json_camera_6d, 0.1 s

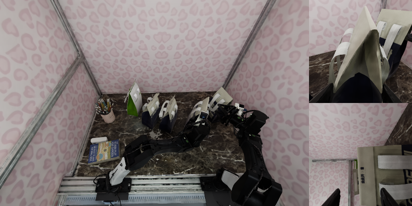R 368 34 741, -60 -56 58, 9 67 74, 53. L 278 96 793, 40 -57 72, 91 33 -25, 65. Camera 893, -1 -64 -77
{"right": {"position": [0.368, 0.034, 0.741], "rotation": [0.796, -0.491, 0.355, 0.085, 0.671, 0.736], "gripper": 0.053}, "left": {"position": [0.278, 0.096, 0.793], "rotation": [0.090, -0.754, -0.650, 0.911, 0.326, -0.252], "gripper": 0.065}}

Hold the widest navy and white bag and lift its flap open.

{"right": {"position": [0.368, 0.034, 0.742], "rotation": [0.795, -0.490, 0.357, 0.084, 0.672, 0.735], "gripper": 0.054}, "left": {"position": [0.278, 0.096, 0.792], "rotation": [0.081, -0.753, -0.653, 0.914, 0.317, -0.252], "gripper": 0.054}}
